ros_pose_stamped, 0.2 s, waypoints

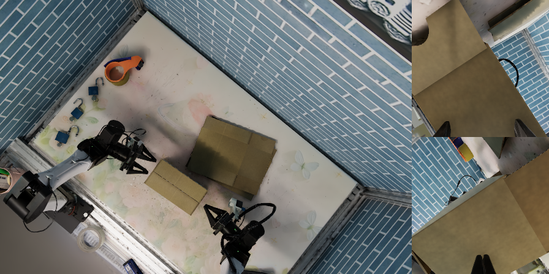R 322 -133 113, 9 99 -14, -57 -6 -82, 0. L 310 131 112, 18 -92 -34, 87 -1 49, 59. Camera 445 -27 1355, 6 5 -100, 62 -79 0
right_pose: {position: {x: 0.3223, y: -0.1326, z: 0.1133}, orientation: {x: -0.710, y: 0.255, z: 0.166, w: 0.636}}
right_gripper: {position: 0.0000}
left_pose: {position: {x: 0.3103, y: 0.1305, z: 0.1121}, orientation: {x: 0.671, y: 0.467, z: -0.231, w: 0.528}}
left_gripper: {position: 0.0589}

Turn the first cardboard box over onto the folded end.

right_pose: {position: {x: 0.3221, y: -0.1165, z: 0.1182}, orientation: {x: -0.712, y: 0.257, z: 0.154, w: 0.635}}
left_pose: {position: {x: 0.3102, y: 0.1177, z: 0.1119}, orientation: {x: 0.671, y: 0.472, z: -0.219, w: 0.528}}
left_gripper: {position: 0.0598}
